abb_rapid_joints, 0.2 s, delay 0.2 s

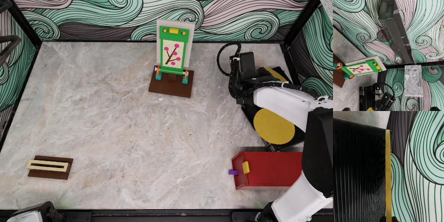R joints 12 105 65 -15 55 -38, 429 -360 132, 47 -75 -47, 24 -40 88, 4. L joints 16 69 92 -46 45 -58, 321 270 453, 82 -51 -26, 8 -35 93, 73. Camera 11 -5 708, 47 -1 -88, 0 -100 1
T_ROB_R: MoveAbsJ [11.6,105.5,64.8,-15.4,55.3,-38.3], vmax, fine, tool0;
T_ROB_R: g_MoveTo 4.0;
T_ROB_L: MoveAbsJ [16.3,68.7,91.5,-45.7,45.4,-58.4], vmax, fine, tool0;
T_ROB_L: g_MoveTo 72.9;

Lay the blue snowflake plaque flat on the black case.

T_ROB_R: MoveAbsJ [11.5,106.3,62.0,-11.4,58.8,-38.1], vmax, fine, tool0;
T_ROB_R: g_MoveTo 0.0;
T_ROB_L: g_MoveTo 73.7;
